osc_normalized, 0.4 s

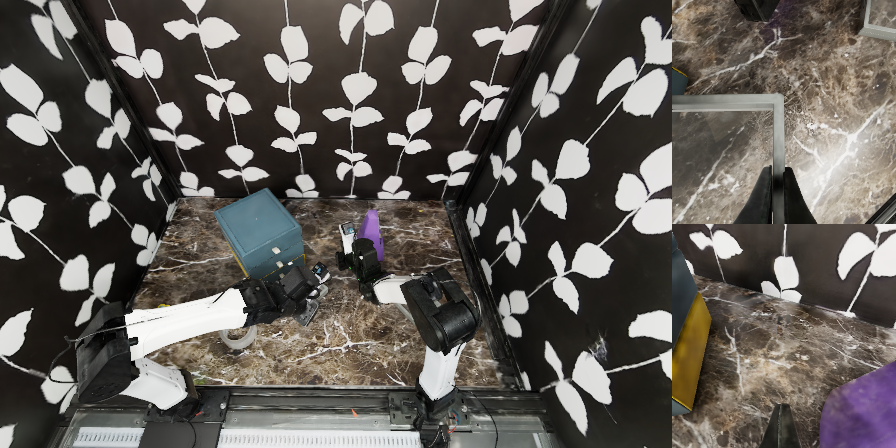R 443 -85 118, 85 37 -36, 40 -92 0, 0. L 226 0 142, 42 -36 -83, -63 -78 2, 8. Camera -124 -57 904, 64 -1 -77, 1 -100 2

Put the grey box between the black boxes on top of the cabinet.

[-0.187, 0.190, -0.103, 0.013, -0.017, -0.035, 0.68, 0.098, 0.167, 0.573, -0.044, 0.019, -0.252, 1.00]
